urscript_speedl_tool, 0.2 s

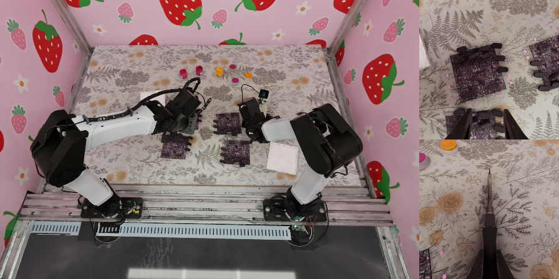R 178 805 522, 24 66 71, 95 -2 -30, 15. L -99 743 462, 12 84 53, 96 2 -26, 35. Camera 832, -2 89 46, 100 2 0

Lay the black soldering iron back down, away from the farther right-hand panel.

speedl(in_tool([0.083, 0.005, -0.055, 0.09, 0.00, -0.08]), a=5) # right
rq_move(255) # right
speedl(in_tool([-0.027, -0.133, -0.022, -0.02, 0.02, 0.01]), a=5) # left
rq_move(161) # left
